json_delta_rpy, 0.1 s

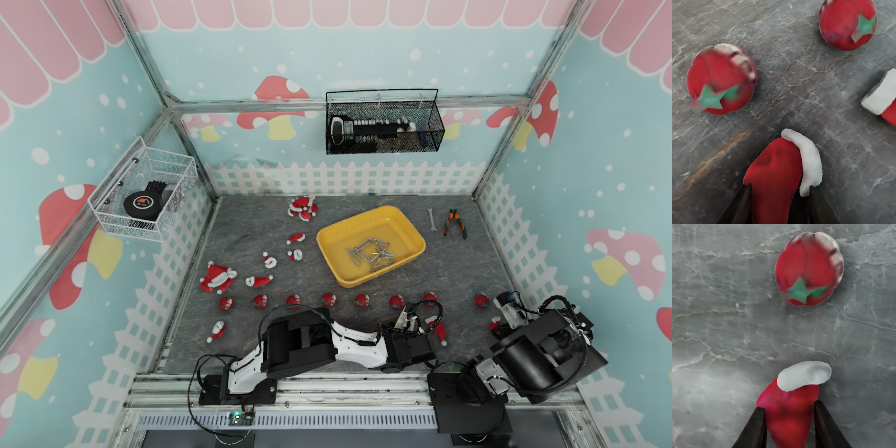R 147 -446 33, 44 11 -89, 26 -97 0, 30. L 154 -155 14, 60 -31 -74, -43 -90 3, 34. Camera -121 42 884, 63 0 -78, -1 -100 0

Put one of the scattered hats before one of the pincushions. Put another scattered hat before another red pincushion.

{"right": {"position": {"x": -0.3, "y": 0.2, "z": -3.3}, "rotation": {"roll": 0.1, "pitch": 0.0, "yaw": 0.1}, "grip": 0.28}, "left": {"position": {"x": -0.4, "y": -0.3, "z": 0.0}, "grip": 0.32}}
